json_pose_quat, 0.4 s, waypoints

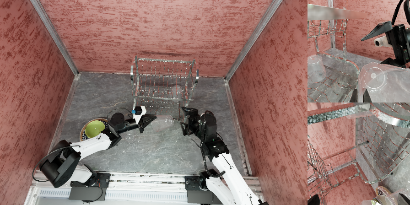R 294 -174 227, 77 47 -43, -47 -4 -88, 92. L 276 -21 241, 35 -94 0, -93 -35 11, 5. Camera -81 -11 991, 51 -1 -86, 3 -100 3
{"right": {"position": [0.294, -0.174, 0.227], "rotation": [0.489, -0.690, 0.490, -0.211], "gripper": 0.092}, "left": {"position": [0.276, -0.021, 0.241], "rotation": [0.433, 0.603, -0.369, 0.558], "gripper": 0.005}}

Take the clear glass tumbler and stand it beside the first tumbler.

{"right": {"position": [0.289, -0.187, 0.217], "rotation": [0.333, -0.800, 0.311, -0.390], "gripper": 0.093}, "left": {"position": [0.245, 0.048, 0.205], "rotation": [0.289, 0.812, -0.284, 0.420], "gripper": 0.000}}
